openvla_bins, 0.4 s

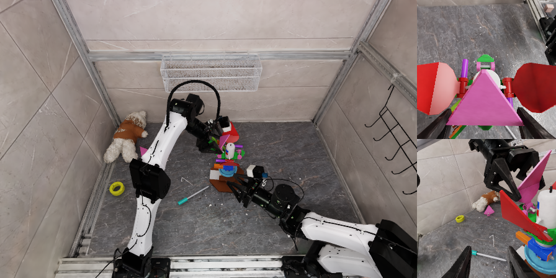R 90 149 752, -80 -44 41, 59 -46 66, 42. L 43 20 828, 73 51 46, -10 74 -67, 75. Camera 897, 0 -64 -77

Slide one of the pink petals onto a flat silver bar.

128 128 128 128 128 128 116 129 130 127 129 129 128 165
